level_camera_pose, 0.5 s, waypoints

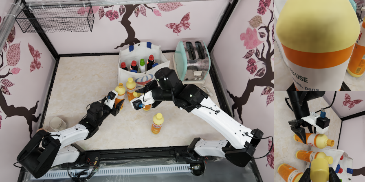R -1 637 352, -73 60 32, -29 -70 65, 27. L -115 817 422, 56 26 79, 80 7 -59, 46. Camera 962, -2 87 50, 100 2 0
R500659338427560532471430565027 L471704356556526579580507441046

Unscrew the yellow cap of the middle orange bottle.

R482658347403516521517474595000 L453705385538521590592505460002
